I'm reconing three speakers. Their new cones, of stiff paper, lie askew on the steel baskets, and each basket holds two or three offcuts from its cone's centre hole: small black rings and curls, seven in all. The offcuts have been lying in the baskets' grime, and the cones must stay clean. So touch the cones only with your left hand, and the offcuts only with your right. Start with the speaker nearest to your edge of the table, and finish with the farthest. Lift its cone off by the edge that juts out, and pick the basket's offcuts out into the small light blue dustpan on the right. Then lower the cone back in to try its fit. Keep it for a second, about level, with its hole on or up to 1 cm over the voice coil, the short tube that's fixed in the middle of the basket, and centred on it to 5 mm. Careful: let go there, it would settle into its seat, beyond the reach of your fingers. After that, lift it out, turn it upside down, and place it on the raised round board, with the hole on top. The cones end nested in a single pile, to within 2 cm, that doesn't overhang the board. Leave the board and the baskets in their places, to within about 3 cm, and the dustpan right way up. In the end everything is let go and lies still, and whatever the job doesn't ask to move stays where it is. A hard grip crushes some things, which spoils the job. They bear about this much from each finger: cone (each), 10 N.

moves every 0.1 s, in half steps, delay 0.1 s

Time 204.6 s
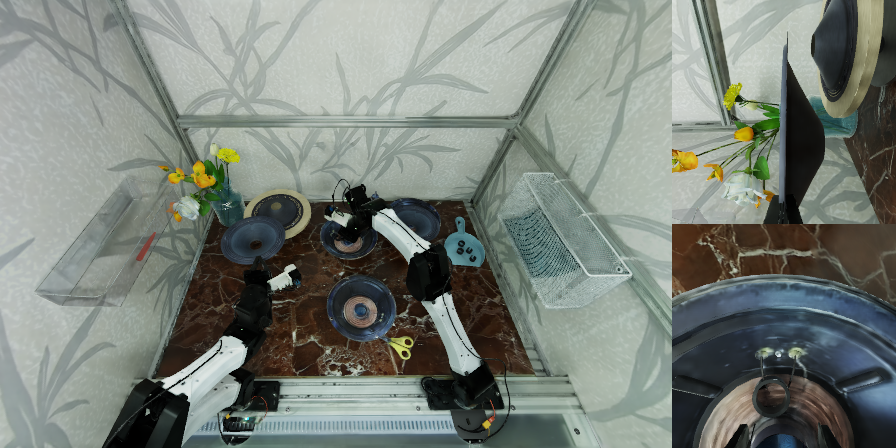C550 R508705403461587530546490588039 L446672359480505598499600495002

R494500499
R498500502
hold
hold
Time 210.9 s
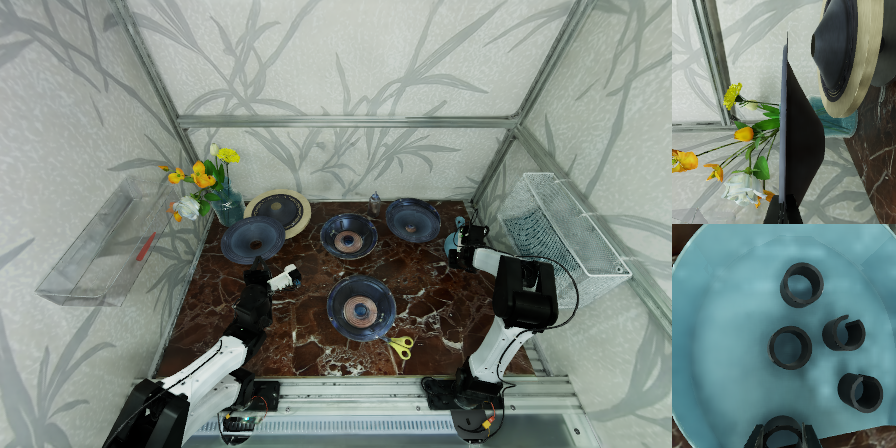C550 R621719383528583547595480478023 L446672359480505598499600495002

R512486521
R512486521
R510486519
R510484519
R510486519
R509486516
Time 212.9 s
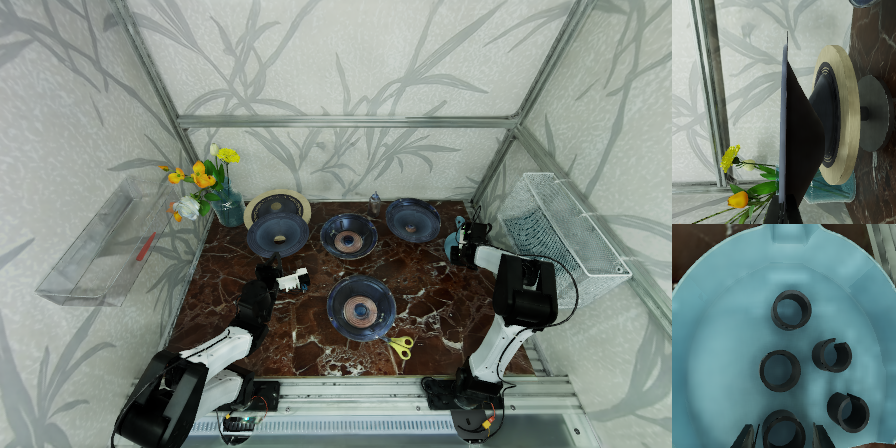C550 R622717386528582549595480478034 L463677366520505598498600495002

R487478448 L644490544517606498500
R487464429496498499500 L644500542511610496500
R490456424 L643510540507614495500
R497460442500500498500 L630514543507604495500
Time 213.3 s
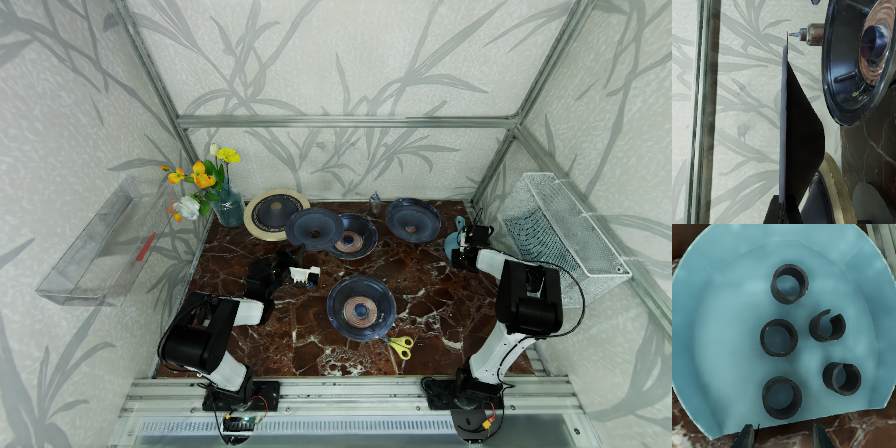C550 R621713379528583549596480479034 L484681378564504576499600496002

R497472456502502500500 L615522544507596495500
R501490469 L585530533509570498500
R500500473 L555538527511548498500
R499502479 L527550508506524499500
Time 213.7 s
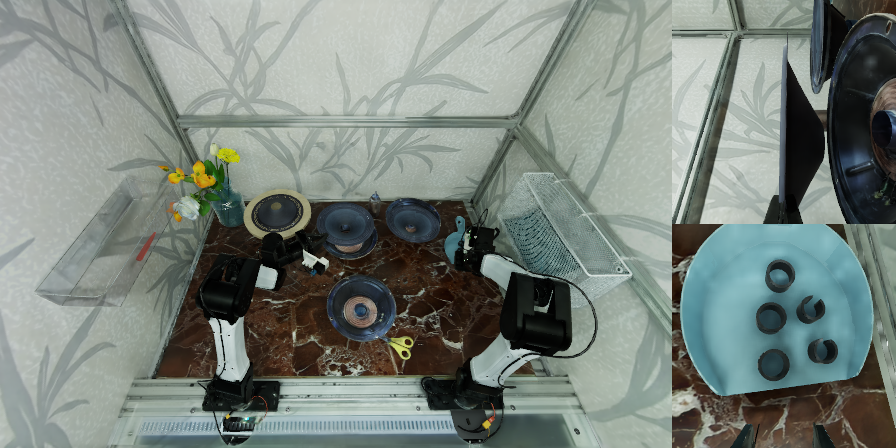C550 R621710376529581550595480478034 L499685387589498546501600501002

R498500481 L511556505502510500500
R498500481 L502550500498504502500
R499498485 L500542502496502501500
R500498492 L500528500
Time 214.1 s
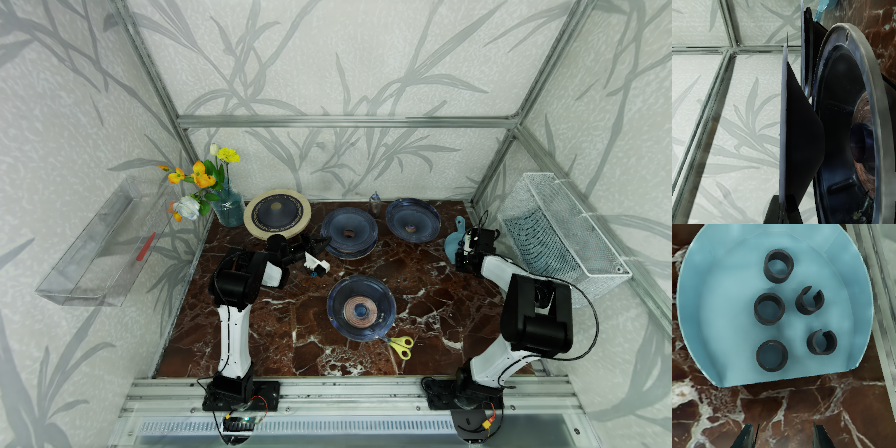C550 R621710374529582549595480478034 L500691387590499544501600501002

L502520500
L500516502
L500516502
L500516502
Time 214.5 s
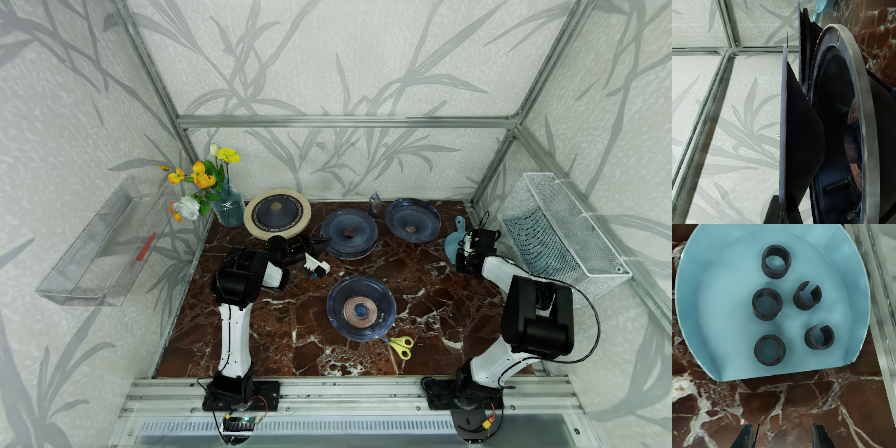C550 R621710373529582549595480478034 L500692387590498544501600501002

L500518502
L500514502
L500510502
L502504500
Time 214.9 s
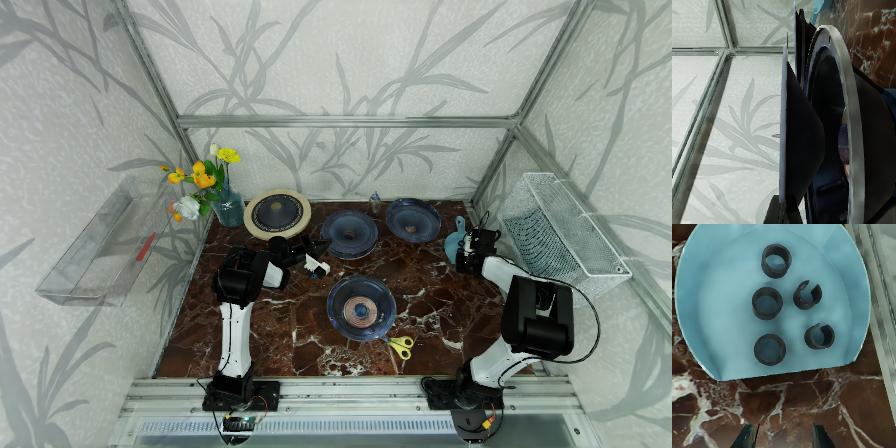C550 R621710373529582549595480478034 L500693387590499543501600500002

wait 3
L498504500500500500500
L498504500504500501500
L498510498
L498516498
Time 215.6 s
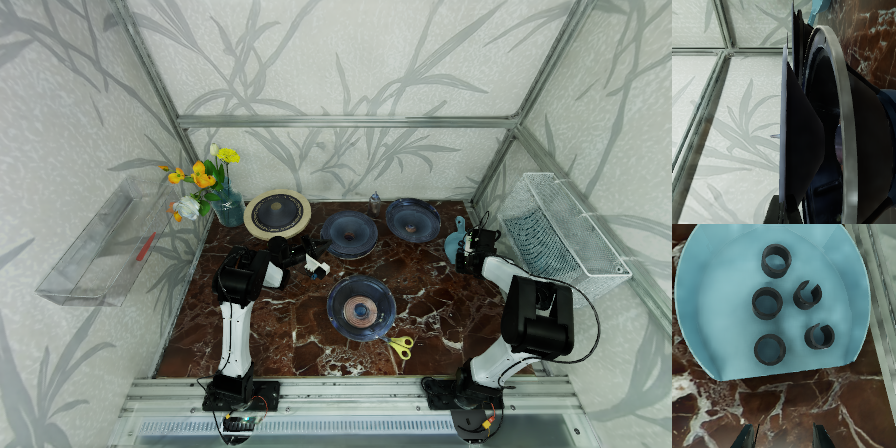C550 R621710373529582549595480478034 L500695387590500543501600500002

L496518499502500500500
L496518499500500500500
L496506499
L496502501
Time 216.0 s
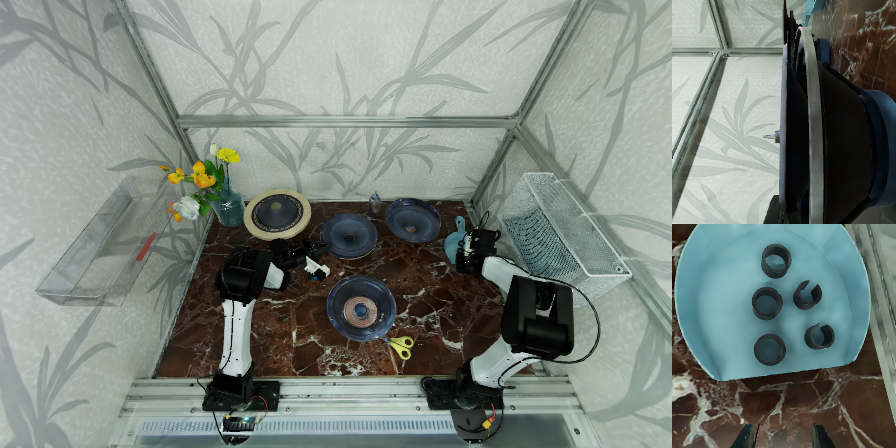C550 R621710373529582549595480478034 L500697387590500543500600500002

L496504501
L496504501
L496504501
L496504501
L496504501
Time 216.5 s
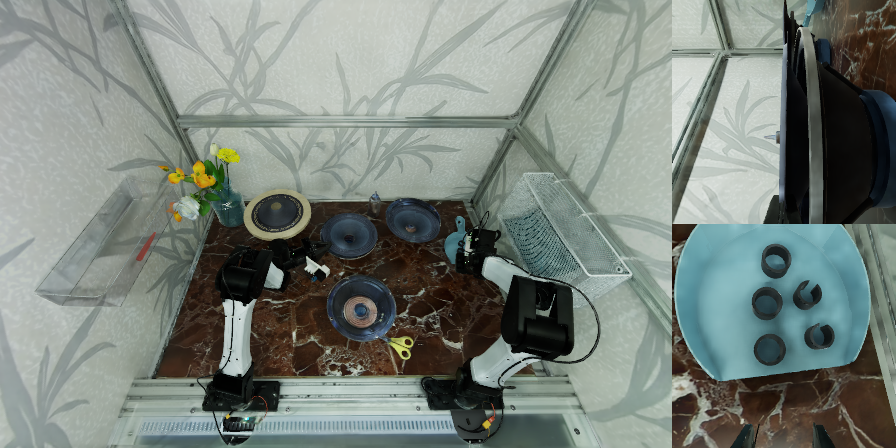C550 R621710373529582549595480478034 L500697387591499542501600500002

L496504501
L496504501
hold
hold
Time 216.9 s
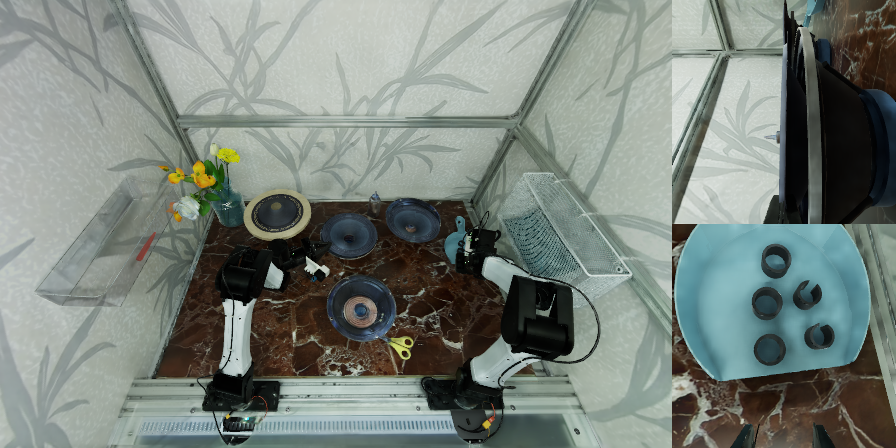C550 R621710373529582549595480478034 L500698387591499542501600501002

hold
hold
hold
hold
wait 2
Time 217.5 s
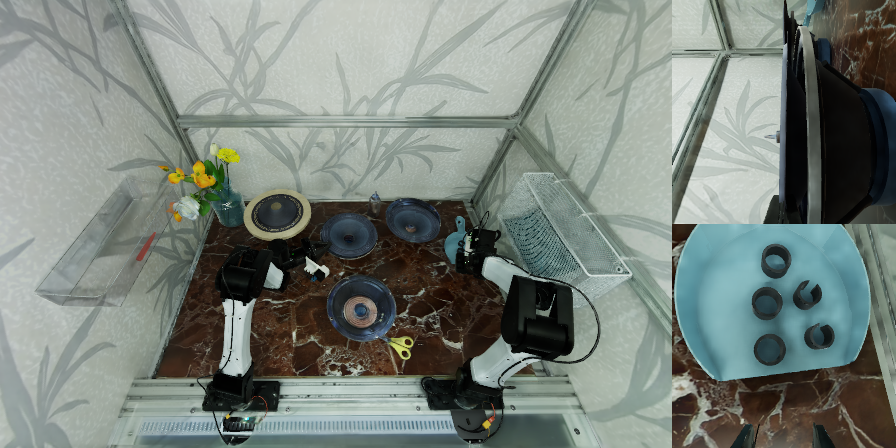C550 R621710373529582549595480478034 L500698387591499542501600501002

hold
hold
hold
hold
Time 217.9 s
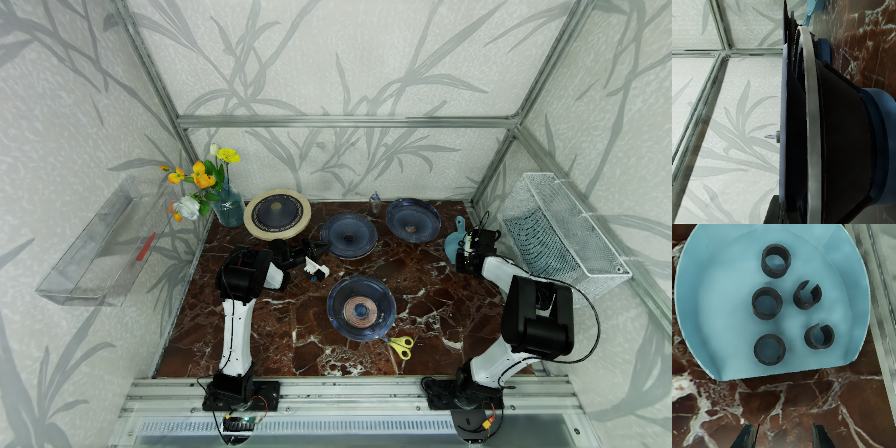C550 R621710373529582549595480478034 L500698387591499542501600501002

hold
hold
L500498498494500501500
L500496498489500502500
L493468503481496502500
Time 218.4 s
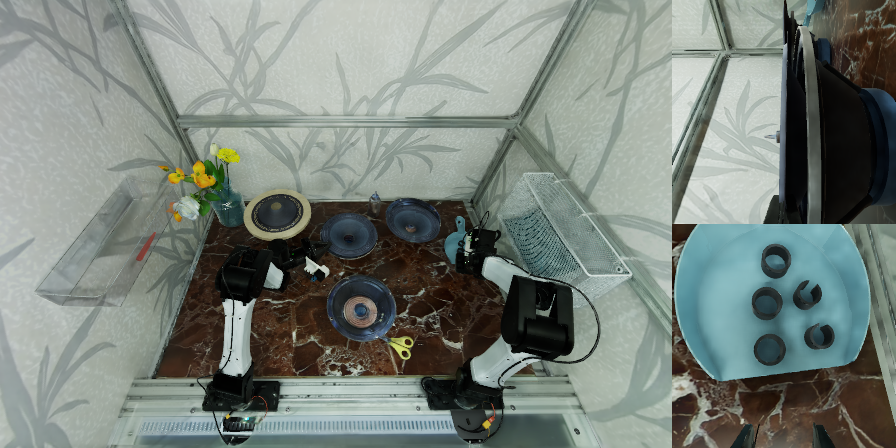C550 R621710373529582549595480478034 L500698387591499542501600500002

L488440508475490501500
L472400514457482488500
L460364522450474477500
L449354526426466455500
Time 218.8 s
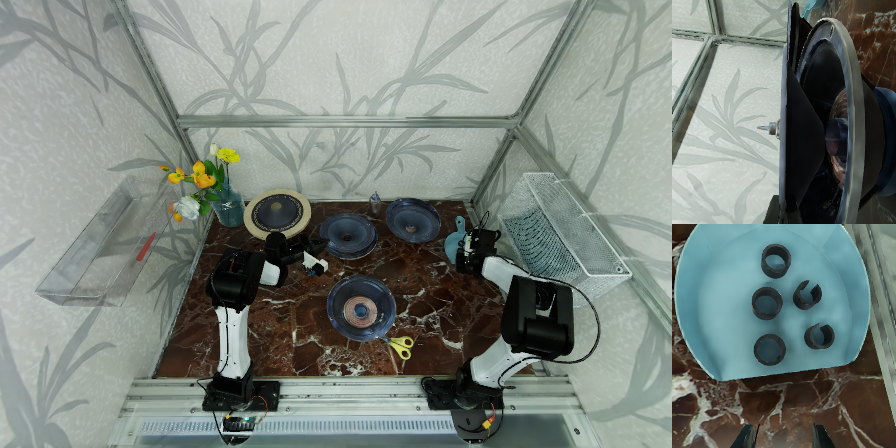C550 R621710373529582549595480478034 L496689389588506548503598481002

L442362528405460438500
L442382528392458423500
L444392529387456411500
L447398527391454402500
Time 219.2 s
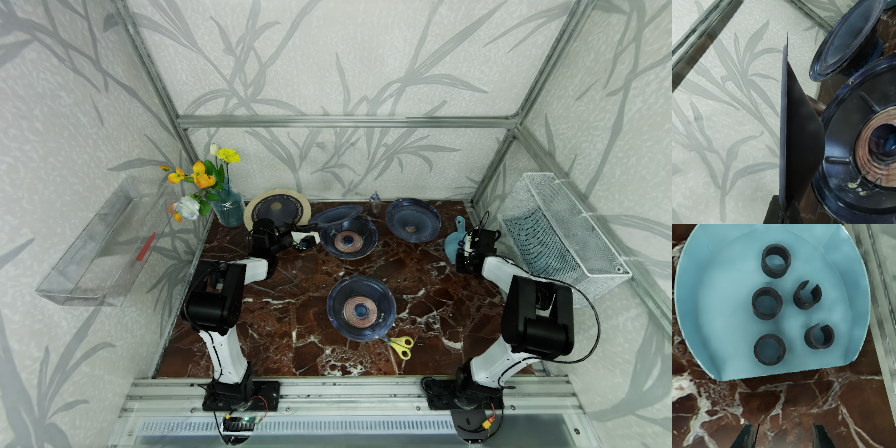C550 R621710373529582549595480478034 L487674394578509562538572442002

L447402525394452396500
L446408523404452390500
L444412522409448385500
L442418522418448379500
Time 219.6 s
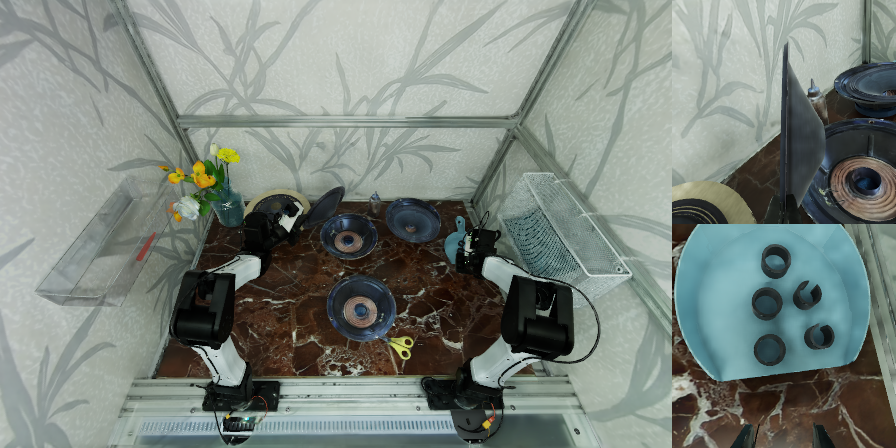C550 R621710373529582549595480478034 L478669398565514575575506434002

L442420520427446375500
L438426519437446371500
L435432516444446367500
L429448513451446364500
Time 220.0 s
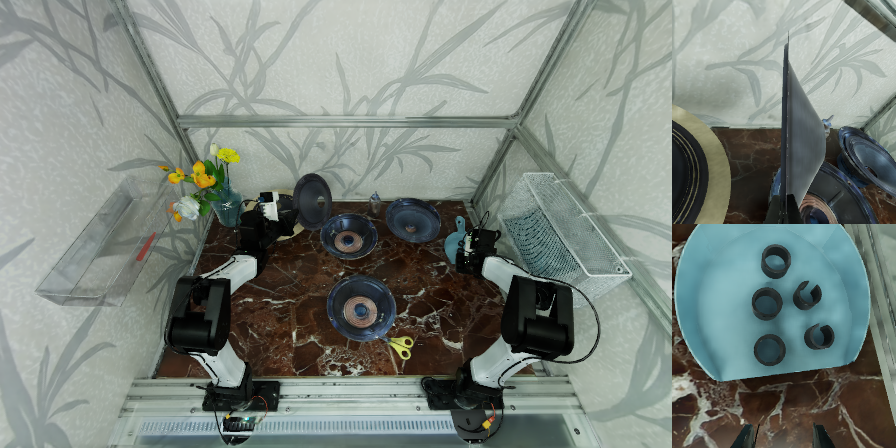C550 R621710373529582549595480478034 L469667402549516586573438470002

L428458512457444361500
L421466513473444373500
L417470514485442386500
L410484517498444416500
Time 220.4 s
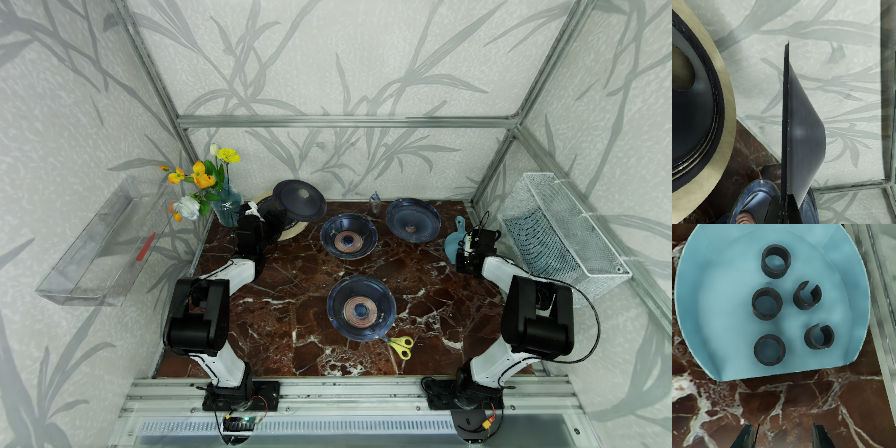C550 R621710373529582549595480478034 L457671403531517594527404509002

L405500520507448440500
L418514519511458468500
L431518515516466485500
L461510510517480496500
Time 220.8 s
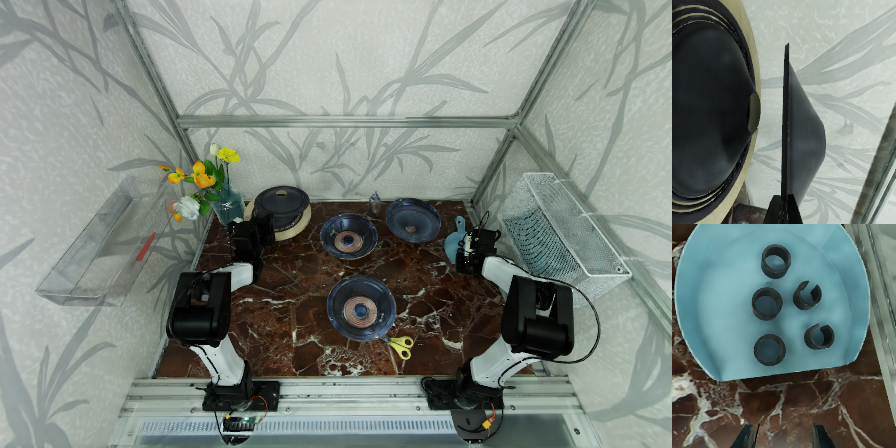C550 R621710373529582549595480478034 L444682406511520597502402520002

L482504506521490499500
L493494503518496500500
L498486500514498501500
L500468502516498502500
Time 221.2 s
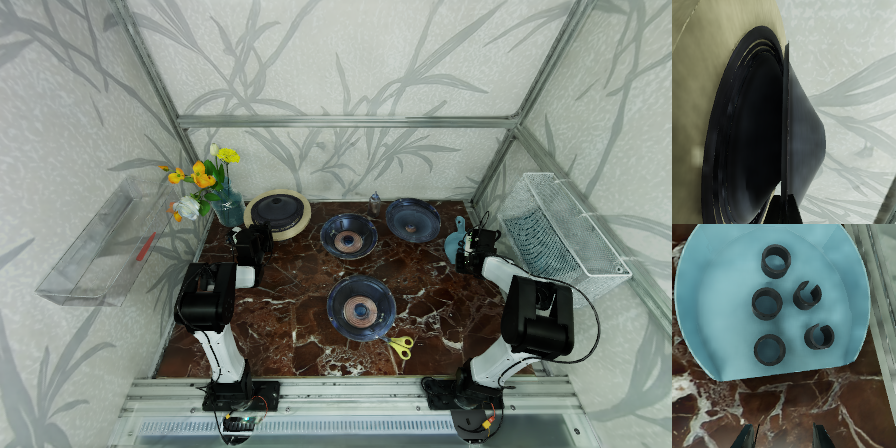C550 R621710373529582549595480478034 L442690406508521597500402521002

L500464502516500502500
L500464502516500502500
L500464502516500502500
L502464500516500502500
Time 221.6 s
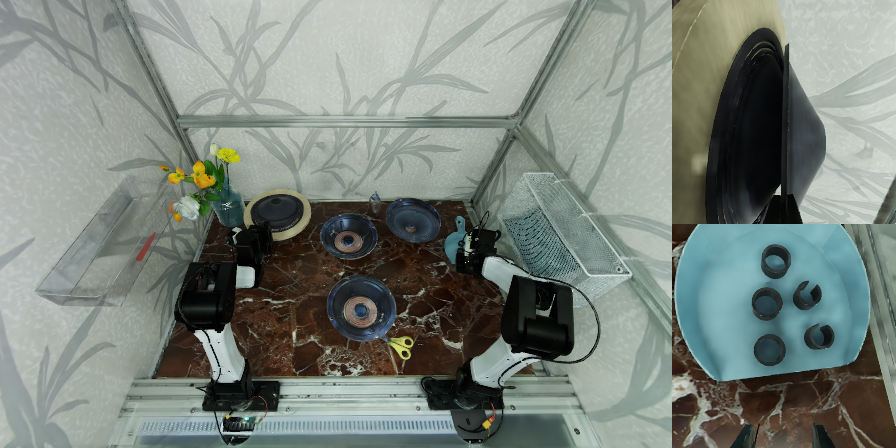C550 R621710373529582549595480478034 L442690406508521598500402521002

L502464500514500501500
L502466500514500501500
L502470500512500503500
L502476500508500502500
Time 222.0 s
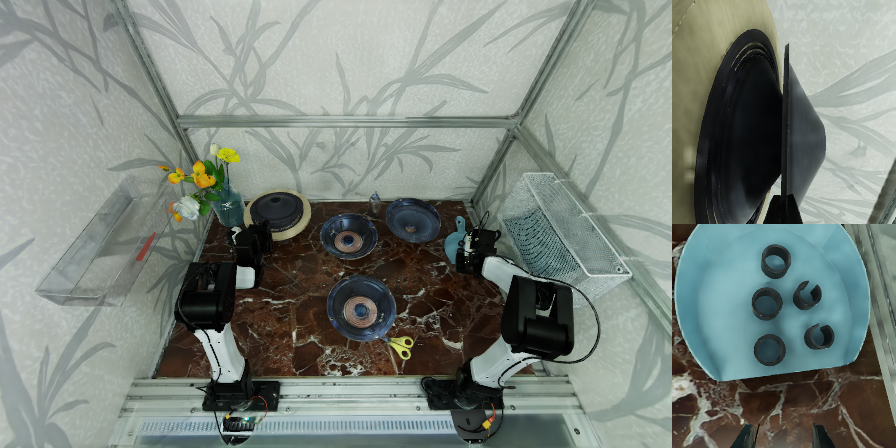C550 R621710373529582549595480478034 L441688406507517598500401517002

L502482500
L502488500
L502488500
L502488500
L502490500
